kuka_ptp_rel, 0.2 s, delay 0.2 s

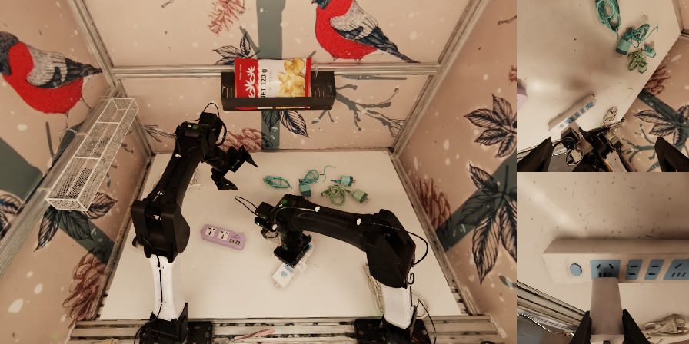R joints 54 115 90 -78 -1 6, 186 -42 87, -16 -17 -97, 75 -66 -1, 27. L joints -12 117 123 -80 37 -47, 402 113 246, 7 -62 -78, 46 -67 58, 92. Camera -119 68 882, 64 0 -77, -1 -100 -1

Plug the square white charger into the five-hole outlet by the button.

R: PTP_REL {A1 -0.21, A2 0.15, A3 -0.80, A4 1.00, A5 -0.12, A6 0.19}
R: GRIP(0.0)
L: GRIP(92.6)
